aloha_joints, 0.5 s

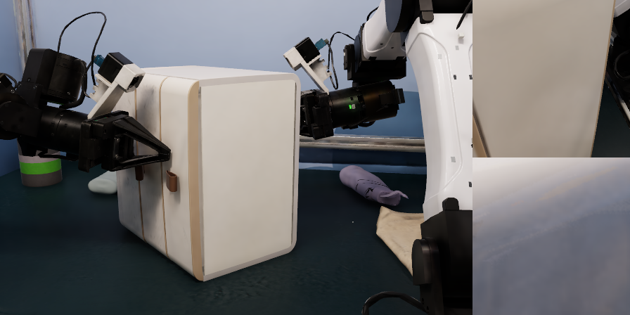R joints 9 123 95 -74 -79 -99, 356 -83 184, -19 96 -18, 98 19 -5, 0. L joints -27 78 24 33 65 19, 189 37 168, -7 -99 -16, -100 7 0, 0. Camera -396 -180 314, 95 19 -24, 20 -98 0
[-0.472, 1.367, 0.412, 0.583, 1.142, 0.334, 0.00, 0.153, 2.142, 1.654, -1.288, -1.376, -1.733, 0.00]

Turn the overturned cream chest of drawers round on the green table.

[-0.706, 1.237, 0.344, 0.803, 0.487, 0.132, 0.00, 0.240, 2.296, 1.906, -1.420, -1.370, -1.754, 0.00]
